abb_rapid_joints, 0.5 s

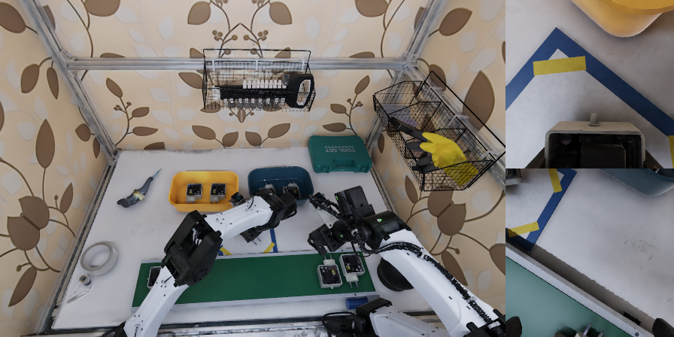R joints 15 61 48 -51 -7 -14, 238 -223 151, 40 23 -89, 50 -87 0, 94. L joints -53 136 113 -70 -29 -93, 335 -5 48, 37 32 -87, 63 -77 -2, 59. Camera -107 30 867, 65 -7 -76, -9 -100 2
T_ROB_R: MoveAbsJ [14.8,60.9,48.5,-51.0,-6.6,-13.6], vmax, fine, tool0;
T_ROB_R: g_MoveTo 93.5;
T_ROB_L: MoveAbsJ [-52.9,136.2,112.7,-69.7,-29.4,-93.3], vmax, fine, tool0;
T_ROB_L: g_MoveTo 58.9;

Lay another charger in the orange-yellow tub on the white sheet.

T_ROB_R: g_MoveTo 94.6;
T_ROB_L: MoveAbsJ [-52.9,139.9,112.9,-69.5,-29.2,-93.3], vmax, fine, tool0;
T_ROB_L: g_MoveTo 25.1;
